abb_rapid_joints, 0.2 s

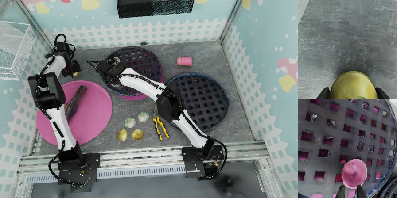R joints 53 136 130 -68 35 21, 394 45 130, 59 -19 -79, 29 -86 42, 16. L joints 6 132 107 -42 -9 -15, 529 398 38, 35 20 -91, 42 -90 -4, 57. Camera -139 -50 899, 46 -1 -89, -6 -100 -2
T_ROB_R: MoveAbsJ [53.0,136.0,129.7,-67.8,35.3,21.1], vmax, fine, tool0;
T_ROB_R: g_MoveTo 16.5;
T_ROB_L: MoveAbsJ [6.4,132.4,107.1,-42.1,-9.0,-15.3], vmax, fine, tool0;
T_ROB_L: g_MoveTo 57.3;

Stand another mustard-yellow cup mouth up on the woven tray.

T_ROB_R: g_MoveTo 16.6;
T_ROB_L: MoveAbsJ [6.4,129.8,107.7,-41.0,-9.1,-15.3], vmax, fine, tool0;
T_ROB_L: g_MoveTo 44.6;
